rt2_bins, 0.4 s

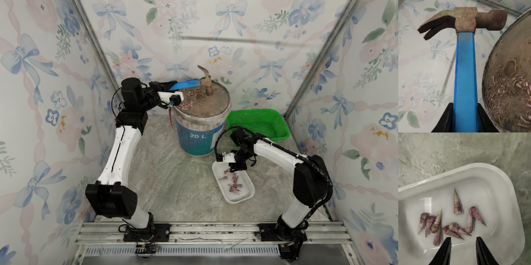R 280 -97 100, -3 28 -96, 100 3 -2, 30. L 449 172 479, 72 -70 -2, -21 -19 -96, 25. Camera -119 78 884, 63 -1 -78, 0 -100 1

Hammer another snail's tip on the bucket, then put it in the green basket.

0 124 132 122 128 129 133 172 128 128 128 128 128 128 255
